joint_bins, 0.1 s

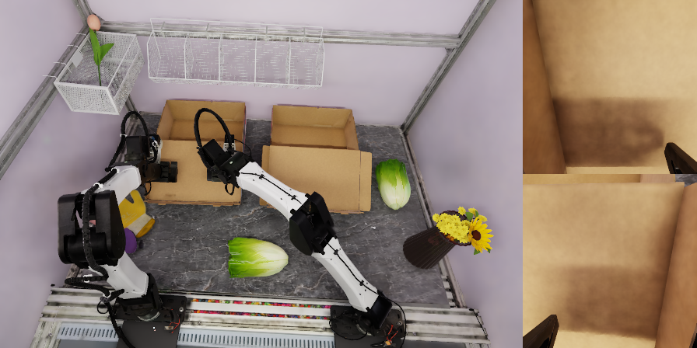R joints 52 147 139 -53 23 42, 429 126 89, 58 11 -80, 8 -99 -7, 91. L joints 9 97 59 -18 4 6, 416 356 82, 57 1 -82, 2 -100 1, 92. Camera -118 4 908, 55 1 -83, 5 -100 2

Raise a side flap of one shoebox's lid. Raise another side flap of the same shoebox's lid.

127 123 121 130 128 127 255 133 128 129 126 131 132 255
